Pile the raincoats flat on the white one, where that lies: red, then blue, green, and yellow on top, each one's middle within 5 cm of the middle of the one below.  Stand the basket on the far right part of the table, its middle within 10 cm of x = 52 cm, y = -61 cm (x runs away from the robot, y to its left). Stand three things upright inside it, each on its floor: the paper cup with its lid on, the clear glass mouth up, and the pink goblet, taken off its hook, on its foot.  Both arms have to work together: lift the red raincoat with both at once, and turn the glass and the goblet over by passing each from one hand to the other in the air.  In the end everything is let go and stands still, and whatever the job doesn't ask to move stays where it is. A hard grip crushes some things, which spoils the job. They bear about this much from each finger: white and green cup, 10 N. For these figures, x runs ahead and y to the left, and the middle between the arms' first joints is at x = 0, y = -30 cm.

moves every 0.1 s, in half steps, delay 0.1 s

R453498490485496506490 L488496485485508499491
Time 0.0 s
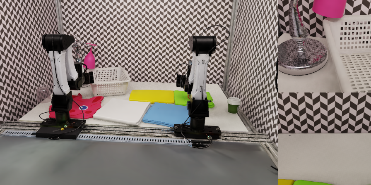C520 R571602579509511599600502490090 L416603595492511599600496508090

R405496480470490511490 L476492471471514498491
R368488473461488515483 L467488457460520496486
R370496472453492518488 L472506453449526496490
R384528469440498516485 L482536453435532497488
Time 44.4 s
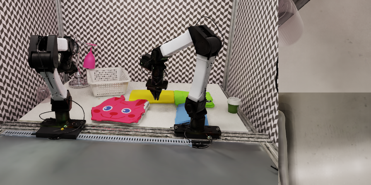C520 R526615538501597525594507467007 L403597563471579554582491556070

R584434524513544518506 L650524433473520469490
R580440532517546523508 L650518439475520469490
R578448537520548525505 L653518442475520469494
R578460541521548526506 L654518444473520469492
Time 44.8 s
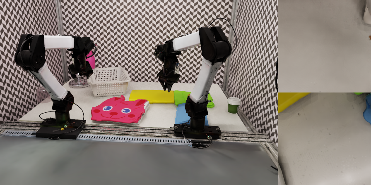C520 R538607543499595532583518447016 L427598557492585551589484542057

R577470546523546528500 L655514446475520469494
R577480552526546529500 L656510449475522469492
R578488554526544529500 L659510451477524468494
R577492556526544529505 L665506455479526467492
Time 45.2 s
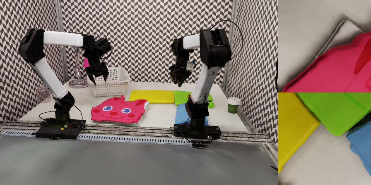C520 R555602551499590543558536427020 L456600548515590540593473526046

R574488560530544527505 L670504457480528465494
R569486559530542527505 L673502460480528465492
R568484560529540525500 L675502459480530465494
R567484558526540524500 L675506459480532465492
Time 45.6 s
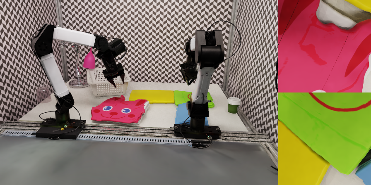C520 R568600560500585553532551420027 L483600542535589528591460514036

R564480557526538524500 L672510458483532466494
R561474554527536522500 L664518459483532466500
R561466554527536520500 L660524459483534466500
R559458555529536519500 L654530461484534468500
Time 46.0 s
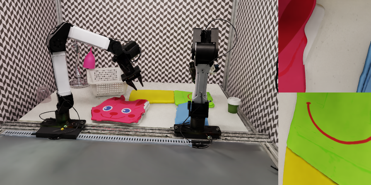C520 R579600566503581559508559419027 L507604536552584514585447503031

R562452558530536518500 L652532460485534467500
R544458543524524512500 L649534459487534466500
R524466529519514506500 L646536457487536466500
R509474518513504501500 L633532462489534470500
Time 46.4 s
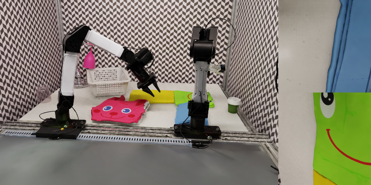C520 R586597571507576564491565424027 L529611532564577500577436497031

R505478513511502500500 L619526465491532471500
R505480513510500498500 L590518468493526477500
R506480511510500498500 L570512471495522481500
R506482511509500496500 L545508477495516487500
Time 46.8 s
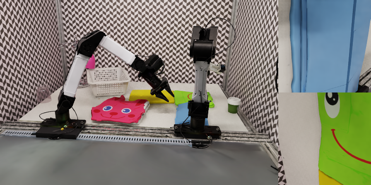C520 R586596572507575565490566425027 L542615529571570491570429492031

R505486507507500497500 L527508481497512493500
R503488503 L513510484499510496500
R503492501 L510512486497508499500
R502494499 L510514486498508501500
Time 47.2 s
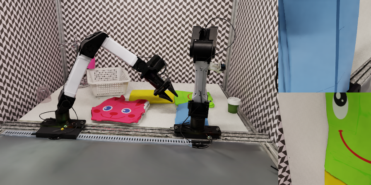C520 R587595573507573568491568427027 L546614528574567489566426490031

R499496498 L508514486498508501500
R499496498 L506514487498506501500
L501512491
L500506496
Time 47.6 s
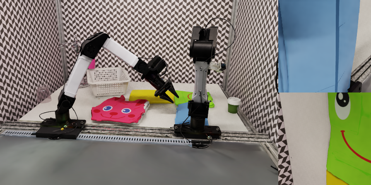C520 R587594573507573568491569428027 L547615527573567486566425489031

hold
hold
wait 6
L502532499
L504562499500502500500
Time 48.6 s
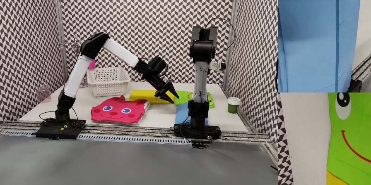C520 R587594573507573568491569428027 L547616527574566486565425489031

L504580499
L500588496
L503576497
L512548498
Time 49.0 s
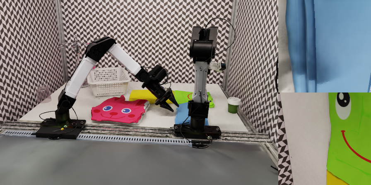C520 R587594573507573568491569428027 L547630526572568485567427489031

L518528495
L523510493
L529500493
L524508495
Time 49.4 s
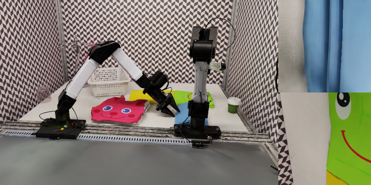C520 R587594573507573568491569428027 L550634526573567485566426488031

L515518499
L504516500
L500516500
L497518499500498504469
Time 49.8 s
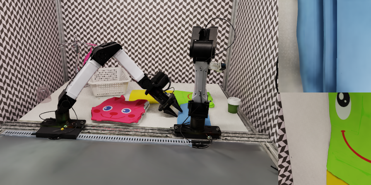C520 R587594573507573568491569428027 L553634526575565484564424487031

L496518500500498506469
L496512500500498504487
L491514499498498507492
L491514499498498507492
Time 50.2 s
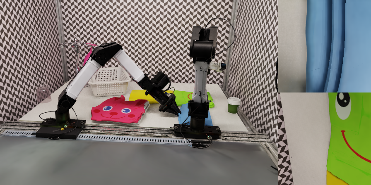C520 R587594573507573568491569428027 L553634526575564484563423487008

L491514499498498507492
L489494500498498507492
L485474501498498507492
L484456502498498507492
L481436501500498506492
L484436504
L491442505
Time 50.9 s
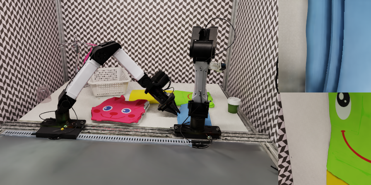C520 R587594573507573568491569428027 L551632525572567484566426488009

L498456505
L500462504
L500462504
L500462504
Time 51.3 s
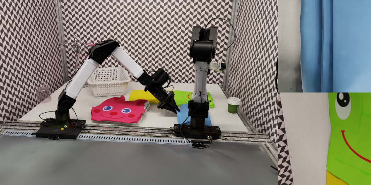C520 R587594573507573568491569428027 L550631525572568484567427488009

L502464506
L504470505
L506480504
L506490504
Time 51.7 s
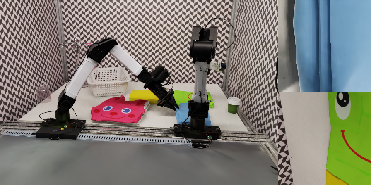C520 R587594573507573568491569428027 L550627525572568484567427488009

L506494504
L506494504
L506494504
L506494504
L503496503
L503496503
L504496500
L503498501
hold
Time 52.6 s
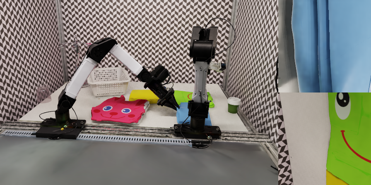C520 R587594573507573568491569428027 L550626525572567484566426487009

hold
hold
hold
hold
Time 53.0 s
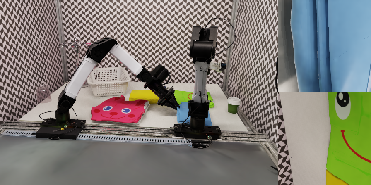C520 R587594573507573568491569428027 L551626525573567484565425487009

L500518500
L500534500
L499536498
L495550498
L490566497497498508492
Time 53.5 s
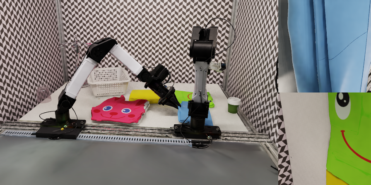C520 R587594573507573568491569428027 L552624526576564485562423486009

L488576496495498510492
L485582495496500512492
L483576494494500513492
L483566494494500513514
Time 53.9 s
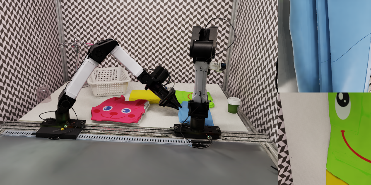C520 R587594573507573568491569428027 L553627526576563486562422486009

L483560494496500512505
L483558494496500512500
L480560493495500515500
L477564491493500515500
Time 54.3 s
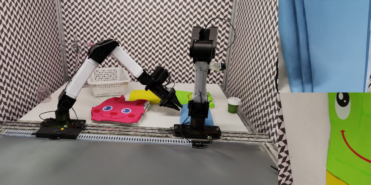C520 R587594573507573568491569428027 L554627526577562486561422486014

L477560491495500515500
L483544494496500512500
L492518497498500505513
L497500499499498503513
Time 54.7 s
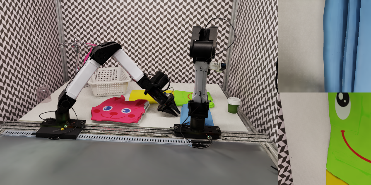C520 R587594573507573568491569428027 L551635525573567485565425487019

L499496498498500501508
L497500499
L496500501
hold
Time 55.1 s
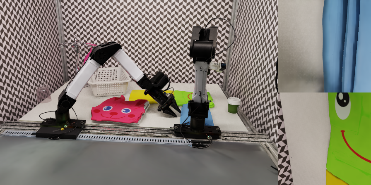C520 R587594573507573568491569428027 L551634525574566484565425487026

L491498499497498499500
L487496501498500494500
L481494501496500491500
L477492502496500489500
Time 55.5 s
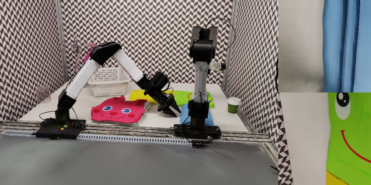C520 R587594573507573568491569428027 L551634525575564484563423487026

L482492503497500493500
L490494502
L494494502
L494494502
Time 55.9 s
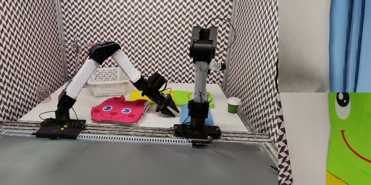C520 R587594573507573568491569428027 L549634525577562484561422488026

L494494502
L494494502
L494494502
L496494501
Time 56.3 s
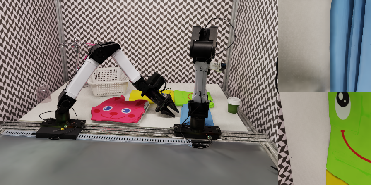C520 R587594573507573568491569428027 L548634525577562483561421488026

L498494501
L500494500
L503494501
L503494501
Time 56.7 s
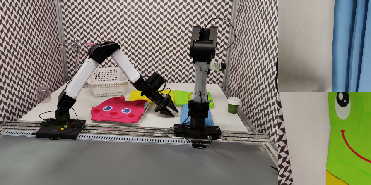C520 R587594573507573568491569428027 L548634525577562483561422489026

L503494501
L503494501
L504494500
L504494500
L522494500
L539496500
L547496499
L549506499
L533526492
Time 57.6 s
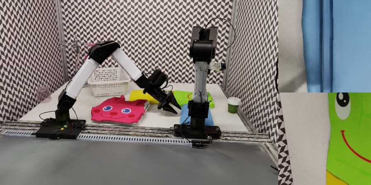C520 R587594573507573568491569428027 L552630527578560484559420489026

L527536486
L520542484
L517544487
L514538491
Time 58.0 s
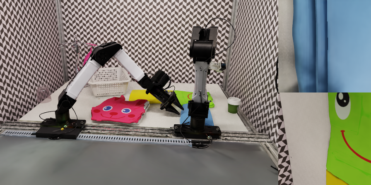C520 R587594573507573568491569428027 L555632526577562484561421490026

L514530492
L516520492501502497473
L516516492503502497473
L516516492503502497490
